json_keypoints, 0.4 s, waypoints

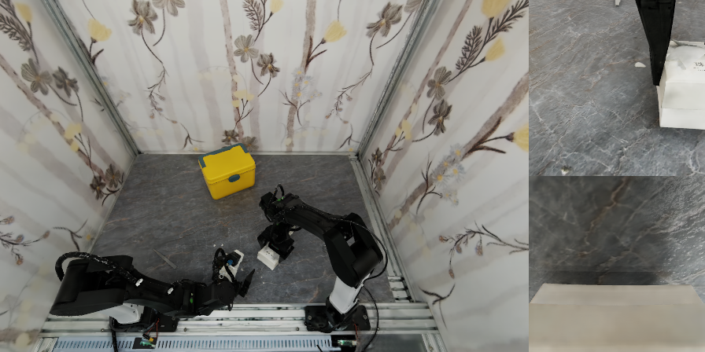R 195 -99 58, -26 20 -94, -62 -78 1, 72. L 153 10 59, 76 -48 -43, -55 -84 -2, 95. Camera -130 -58 888, 64 -1 -77, -1 -100 1
{"right": {"points": [226.1, -122.3, 171.7, 223.3, -62.7, 57.8, 165.8, -134.9, 58.9]}, "left": {"points": [61.6, 68.6, 111.1, 121.3, -37.6, 57.8, 184.2, 58.4, 60.6]}}

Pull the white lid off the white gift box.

{"right": {"points": [222.3, -124.3, 180.5, 218.1, -64.5, 67.5, 161.8, -133.0, 68.1]}, "left": {"points": [42.4, 30.0, 112.3, 88.6, -81.2, 55.9, 161.4, 7.6, 57.2]}}
